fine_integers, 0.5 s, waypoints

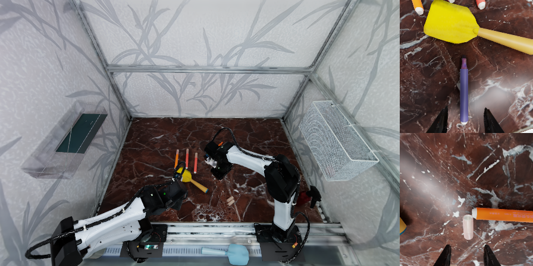R 265 -55 50, 0 0 -100, 70 -71 0, 38. L 145 167 76, 43 -16 -89, -31 -95 2, 41. Camera -112 59 884, 63 0 -78, 0 -100 1
26543,-5547,4966,29069,11854,-86,3763,14483,16734,7612,29301,-4537,7005,4117

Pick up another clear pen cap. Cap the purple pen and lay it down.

26541,-5546,4965,29065,11863,-86,3782,12453,17649,5784,29777,-4491,6593,4224
